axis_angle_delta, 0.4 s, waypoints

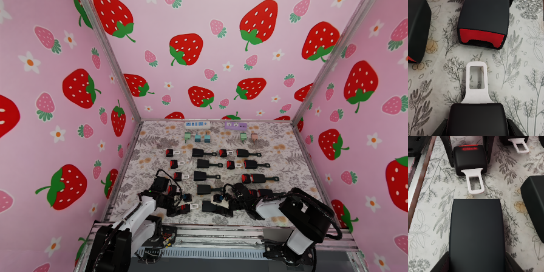R 147 37 22, -5 84 -54, 100 5 -1, 47. L 127 189 20, 12 -64 -75, -98 -21 3, 53. Camera -108 49 903, 62 9 -78, 13 -99 -1

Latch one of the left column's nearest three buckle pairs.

right gripper: 3.6
left position: 0.8 -1.3 0.4; rotation: -0.04 -0.26 -0.97 9.0; gripper: 4.0
